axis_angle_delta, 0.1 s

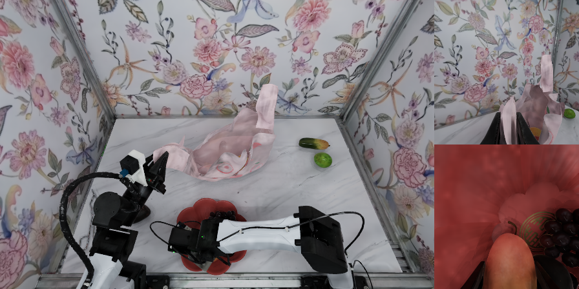R 99 92 46, 22 5 -97, 80 -58 15, 51. L 259 206 345, 86 -45 26, -47 -88 2, 17. Camera -135 59 868, 64 0 -77, 0 -100 0

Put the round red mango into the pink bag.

right position: -0.5 -0.9 5.8; rotation: 0.31 -0.60 0.74 1.2; gripper: 4.4
left position: 0.2 0.3 -1.0; rotation: 0.09 0.40 0.91 1.2; gripper: 0.0
